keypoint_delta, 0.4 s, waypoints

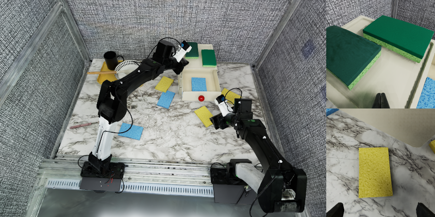R 276 783 456, -26 74 62, 89 -6 45, 83. L 120 662 703, 76 42 49, 53 2 -85, 0. Camera 900, 0 84 54, 100 0 0

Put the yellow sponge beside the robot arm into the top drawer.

R501526500486492500491491512 L500509499496509499496509499
